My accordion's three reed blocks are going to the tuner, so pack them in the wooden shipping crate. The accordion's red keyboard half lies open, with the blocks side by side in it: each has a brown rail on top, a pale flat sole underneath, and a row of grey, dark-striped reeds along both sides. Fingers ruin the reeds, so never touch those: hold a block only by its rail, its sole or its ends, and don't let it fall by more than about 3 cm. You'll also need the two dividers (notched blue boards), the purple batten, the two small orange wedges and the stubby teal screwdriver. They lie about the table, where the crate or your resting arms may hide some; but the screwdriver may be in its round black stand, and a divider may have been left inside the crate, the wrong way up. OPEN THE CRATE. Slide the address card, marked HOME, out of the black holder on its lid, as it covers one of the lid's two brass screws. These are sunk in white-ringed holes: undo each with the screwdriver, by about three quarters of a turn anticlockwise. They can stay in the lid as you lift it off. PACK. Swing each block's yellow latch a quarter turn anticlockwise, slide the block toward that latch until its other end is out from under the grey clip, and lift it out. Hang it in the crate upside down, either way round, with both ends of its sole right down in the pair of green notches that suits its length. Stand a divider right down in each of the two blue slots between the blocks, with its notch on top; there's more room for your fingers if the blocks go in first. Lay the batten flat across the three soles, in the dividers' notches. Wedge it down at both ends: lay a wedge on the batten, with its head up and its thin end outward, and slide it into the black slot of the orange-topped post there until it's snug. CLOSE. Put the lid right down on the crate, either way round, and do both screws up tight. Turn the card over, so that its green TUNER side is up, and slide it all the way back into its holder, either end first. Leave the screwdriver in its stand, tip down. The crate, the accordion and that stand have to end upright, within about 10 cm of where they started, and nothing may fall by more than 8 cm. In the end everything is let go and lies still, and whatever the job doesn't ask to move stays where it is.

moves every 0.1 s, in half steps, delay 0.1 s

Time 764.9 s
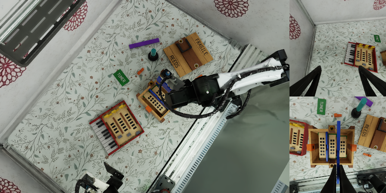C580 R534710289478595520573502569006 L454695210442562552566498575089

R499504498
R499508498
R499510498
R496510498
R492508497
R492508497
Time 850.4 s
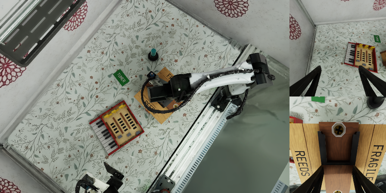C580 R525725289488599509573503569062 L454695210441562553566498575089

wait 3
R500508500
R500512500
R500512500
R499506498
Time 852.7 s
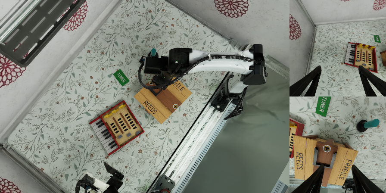C580 R522715309491599505550500587062 L454695210441562553566498575089

R486498573498430491491
R485504571498430491494
R486512570498432491492
R483518570496432493494
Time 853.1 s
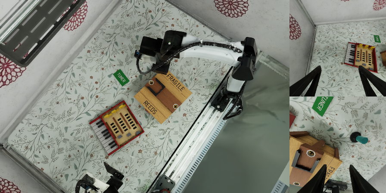C580 R519717324496600503523498597051 L454695210441562553566498575089

R488510544496448495500
R488514544496450495495
R487516546496448495495
R487514540497456497500
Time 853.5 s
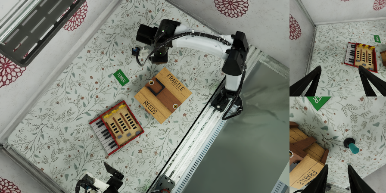C580 R517721335500600501498499600044 L454695210441562553566498575089

R491520542496460495500
R492516533497464497500
R488512532497466500500
R491512526496472498500
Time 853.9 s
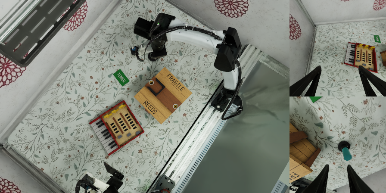C580 R516726343503600501480500598042 L454695210441562553566498575089

R491508521497478500500
R492506515497482500500
R492504509497484500500
R491502511497486500500
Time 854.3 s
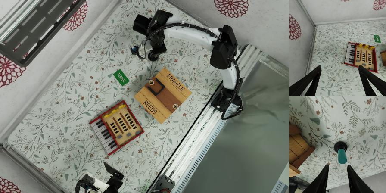C580 R515728347504600500469501595042 L454695210441562553566498575089

R492502512497488500500
R495504512497488500500
R497504508497490500500
R495500504497492500500
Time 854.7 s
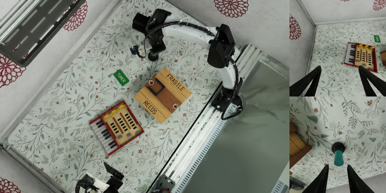C580 R514730350505600500464501593042 L454695210441562553566498575089

R496496501
R494492500
R496492498
R496492498
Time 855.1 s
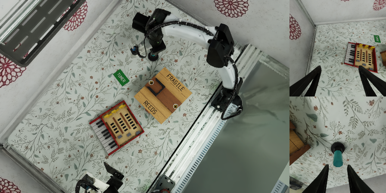C580 R514731350505600500461502592042 L454695210441562553566498575089

R496494498
R499496496
R503498495
R503500495
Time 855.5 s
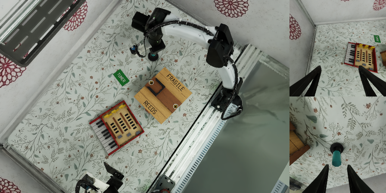C580 R513730351504600501461501592042 L454695210441562553566498575089

hold
hold
hold
hold
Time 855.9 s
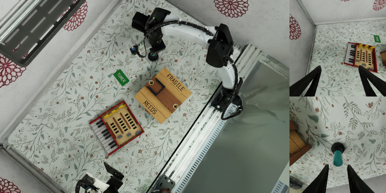C580 R514730350505600499461502592042 L454695210441562553566498575089

hold
R500514500500502500493
R500526500500502500493
R500528500
R500534500
R497534500502502499500
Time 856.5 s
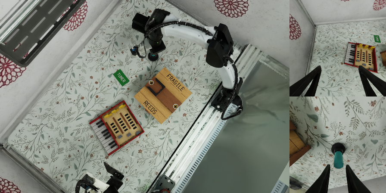C580 R514732350505600499461503592036 L454695210441562553566498575089

R497534500
R497534500
R499528498
R499528498
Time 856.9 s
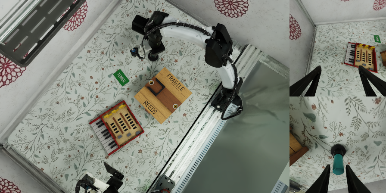C580 R514735350506600499461503592036 L454695210441562553566498575089

R499528498
R499526498
R499522498
R499516498
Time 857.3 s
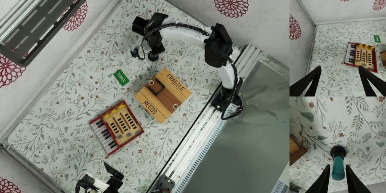C580 R514737350505600499461503592036 L454695210441562553566498575089

R500514497
R500514497
R502514496
R502510499
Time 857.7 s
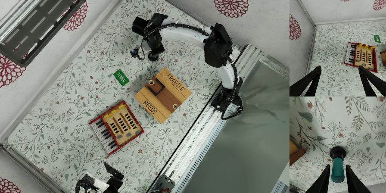C580 R514738350505600499462503592036 L454695210441562553566498575089

R501506502
hold
hold
hold
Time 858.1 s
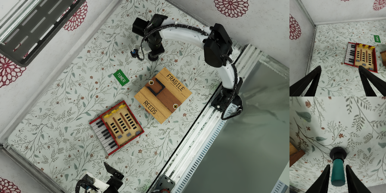C580 R514739350505600499463503593036 L454695210441562553566498575089

hold
hold
hold
hold
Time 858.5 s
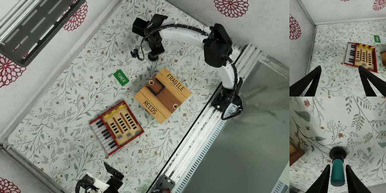C580 R514740350506600500463503593036 L454695210441562553566498575089

R500498500499500498483
R500498500499500498483
R499498498499500498492
hold
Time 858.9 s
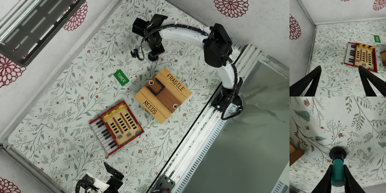C580 R514740350506600500463503593024 L454695210441562553566498575089

hold
hold
R500498500500500500489
hold
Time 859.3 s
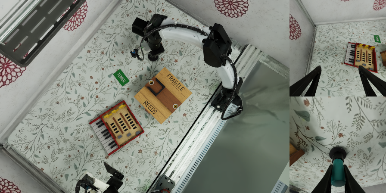C580 R514740350506600499463503593024 L454695210441562553566498575089

hold
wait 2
R499482498
R500466500
R500448500
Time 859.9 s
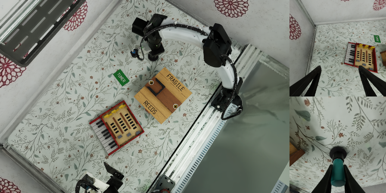C580 R514739350507600499463503593023 L454695210441562553566498575089

R502436499
R502422477501488504490
R499412456504476507490
R501404433505462512490
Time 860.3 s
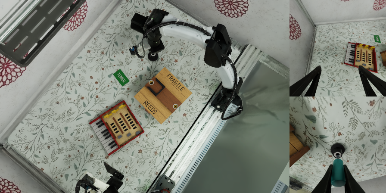C580 R513731350507600499461503592023 L454695210441562553566498575089

R497388423506454516490
R496386422508450519490
R499398422506448516490
R496418422505446512490
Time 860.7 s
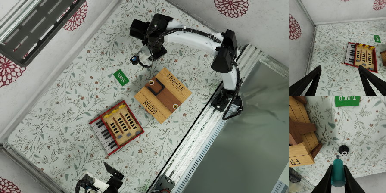C580 R511719338502600503442499582023 L454695210441562553566498575089

R496428422503446510490
R496440422502446509490
R499446422501446507490
R499456422501446504490
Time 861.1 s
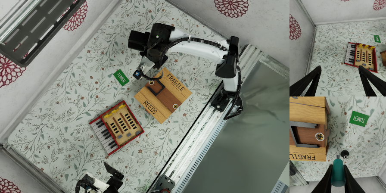C580 R509712325500600504423498564023 L454695210441562553566498575089

R500466429501450504490
R501472446500460506490
R502482459500468503490
R502488469498474501490
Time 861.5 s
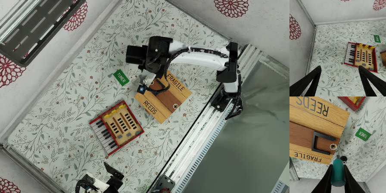C580 R507710314501600504410499544023 L454695210441562553566498575089

R502492472498478501490
R501496473498480501490
R499498477497482500490
R501498486497488500490
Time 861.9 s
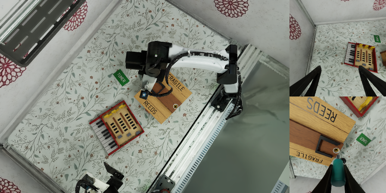C580 R507711310502600504406500535023 L454695210441562553566498575089

R502504493497492500490
R499508496497494500490
R499514496497496497490
R499520496497496497490
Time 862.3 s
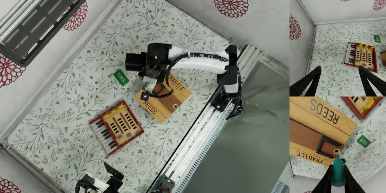C580 R507711309502600504405501533023 L454695210441562553566498575089

R500518494497496497490
R500512494
R497506497
R497506497
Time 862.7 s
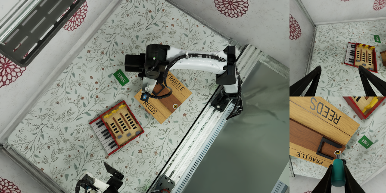C580 R507712308504600504405502532023 L454695210441562553566498575089

R497506497
R497506497
R497504497
R499504498
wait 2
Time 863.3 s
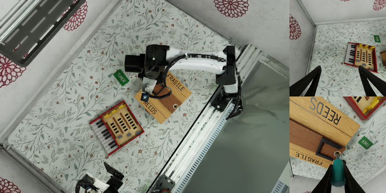C580 R507713308504600504405503531023 L454695210441562553566498575089

hold
hold
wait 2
R500502497498508501490
R500506494498514501490
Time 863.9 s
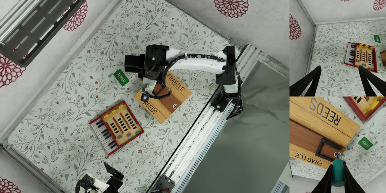C580 R507714308504600503405503531023 L454695210441562553566498575089

R500506494498514501490
R499502496500510503490
R497498497501508504490
R499496498501506504490
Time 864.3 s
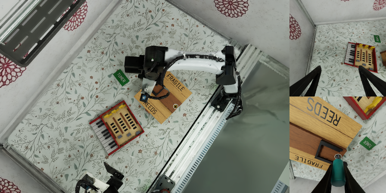C580 R507716308505600502406504534023 L454695210441562553566498575089

R499494498501502504490
R497494497
R497496497500498503490
R497498497
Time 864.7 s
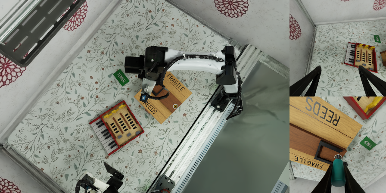C580 R507716308505600502406504535023 L454695210441562553566498575089

R497498497500496503490
R497500497500494503490
R497500497500500503490
R497502497500508503490
R499498496500514503490
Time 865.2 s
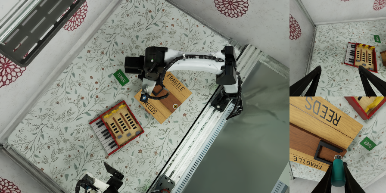C580 R507717308505600503406504534023 L454695210441562553566498575089

R499498496500518503490
R499500496500510503490
R499500496500498503490
hold
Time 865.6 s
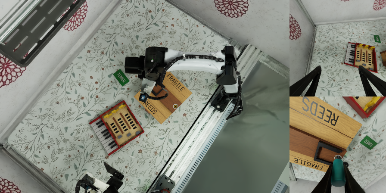C580 R507717308505600503407504538023 L454695210441562553566498575089

R499500496
hold
hold
hold
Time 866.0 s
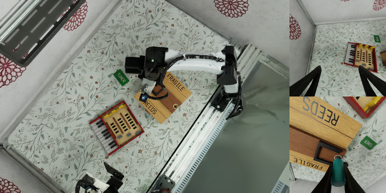C580 R507717308505600503407503537023 L454695210441562553566498575089

hold
hold
hold
hold
hold
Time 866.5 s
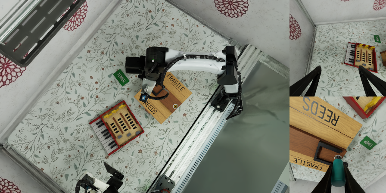C580 R507717308504600503407503536023 L454695210441562553566498575089

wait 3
R499504498
R499508498
R499508498498548501490
R497508497497596500490
R497508497497636500490
R497508497496658498490
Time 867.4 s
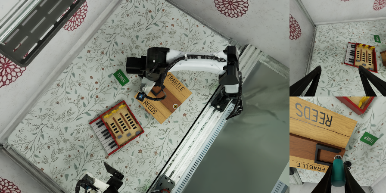C580 R508717308503600502417502556024 L454695210441562553566498575089

R499508498496668498490
R497508500496674498490
R497506500496676498490
R497506500496678498490
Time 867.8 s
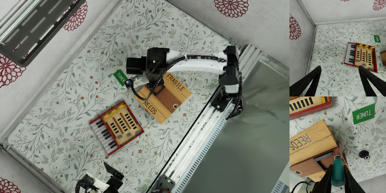C580 R511717307504600499479502598024 L454695210441562553566498575089

R497506500496678498490
R496506501496678498490
R496506501496678498490
R497506503496678498490
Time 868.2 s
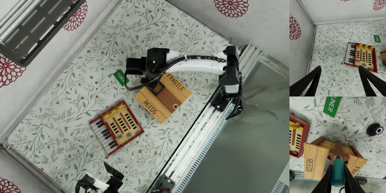C580 R511717304501600496558502582024 L454695210441562553566498575089

R497506503496680498490
R497504503496680498490
R497504503496680498490
R497504503497680497490
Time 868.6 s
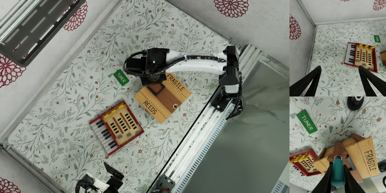C580 R510718301497600496599503513024 L454695210441562553566498575089

R498504504499632498490
R498504504499584498490
R498496504500544497490
R501488504500522497490
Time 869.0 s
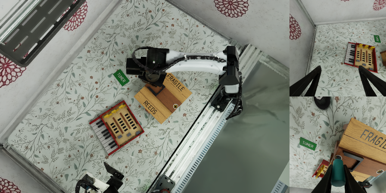C580 R508718301495600498590503456024 L454695210441562553566498575089

R501482504500510497490
R501474504500504497490
R501470504500502497490
R502470506502500496490
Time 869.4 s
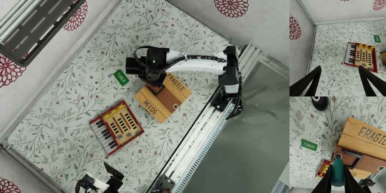C580 R508716300495600498588503452024 L454695210441562553566498575089

R503480510505454496490
R506490513507408496490
R509496516507372496490
R507498518507354496490
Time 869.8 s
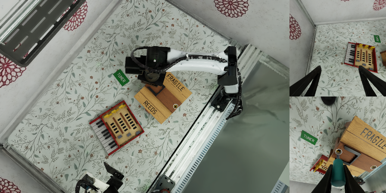C580 R508713299494600495597504475024 L454695210441562553566498575089

R507498518509346498490
R506498519509342498490
R506498519509338498490
R506498519509338498490
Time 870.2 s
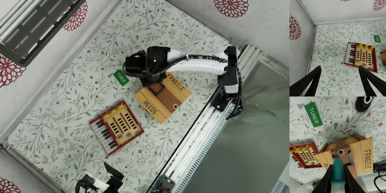C580 R510713300498600493588505546024 L454695210441562553566498575089

R504498520510336499490
R504496520510336499490
R503498521510336499490
R503498521510336499490
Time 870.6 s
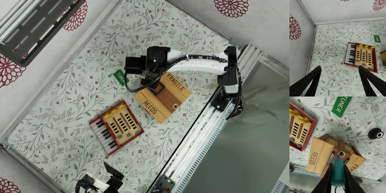C580 R511713303502600494529506596024 L454695210441562553566498575089

R503498521510336499490
R503498521510336499490
R503498521510336499490
R503498521510336499490
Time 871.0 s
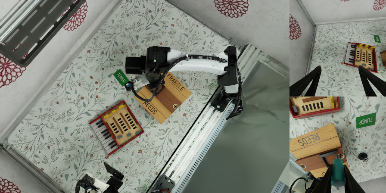C580 R509713305503600497452504587023 L454695210441562553566498575089

R503500519510382499490
R503504519507428499490
R503504519507464499490
R503502519506482498490
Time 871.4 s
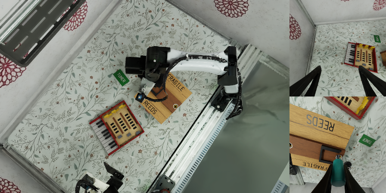C580 R507714305503600499412503548024 L454695210441562553566498575089

R503498519506492498490
R501496520507498499490
R503496519507500499490
R502496517506502498490
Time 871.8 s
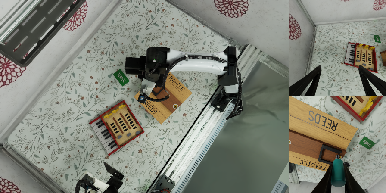C580 R507714305503600500409503542024 L454695210441562553566498575089

R500496513
R501496510
R502500506
R504502505
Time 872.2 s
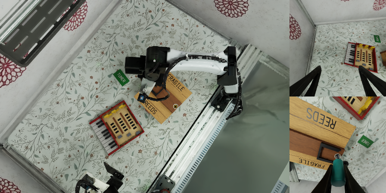C580 R507713306503600502409502542024 L454695210441562553566498575089

R503502503
hold
hold
hold
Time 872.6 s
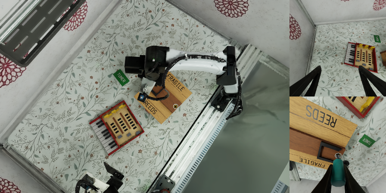C580 R507714307504600502409503542024 L454695210441562553566498575089

hold
R500500500500514500490
R500502500500526500490
R500502500500536500490
R501502502500542500490
R500502503500546500490
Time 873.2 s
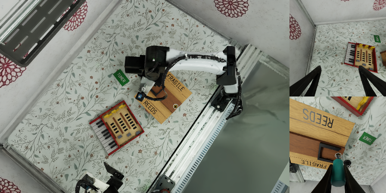C580 R508713307504600502414503552024 L454695210441562553566498575089

R500502503500548500490
R500502503500548500490
R500502503500548500490
R500504503500548500490
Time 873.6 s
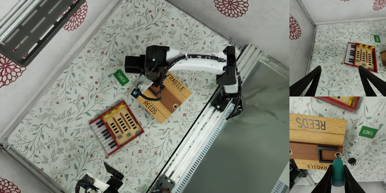C580 R508713307505600501427503569024 L454695210441562553566498575089

R500504503500550500490
R500506503500536500490
R501508502501524502490
R501510502501514502490
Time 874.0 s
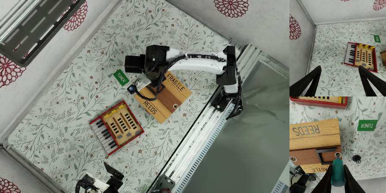C580 R509713307505600500442503582024 L454695210441562553566498575089

R500512500501508502490
R497508500
R496506501
R497508500500500503490
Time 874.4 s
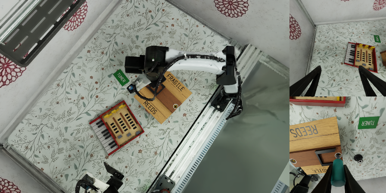C580 R510715307506600500445503584024 L454695210441562553566498575089

R497506500
R497506500501496504490
R497508500500496503490
R497508500500494503490
